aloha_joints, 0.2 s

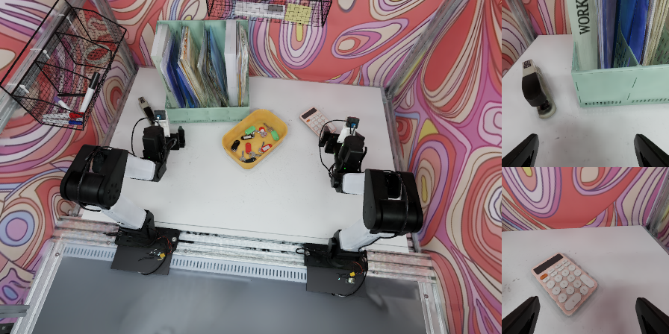R joints 1 92 26 49 4 3, 415 -304 112, 96 -4 -28, -6 -100 -3, 90. L joints -3 90 21 45 -11 0, 381 314 74, 90 15 -40, 13 -99 -8, 90. Camera -159 -30 890, 45 3 -89, 10 -99 2
[-0.053, 1.575, 0.363, 0.785, -0.198, 0.003, 1.00, 0.024, 1.604, 0.448, 0.856, 0.071, 0.050, 1.00]

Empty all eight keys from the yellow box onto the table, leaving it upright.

[-0.053, 1.575, 0.363, 0.785, -0.198, 0.003, 1.00, 0.055, 1.590, 0.444, 0.838, 0.109, 0.064, 0.55]
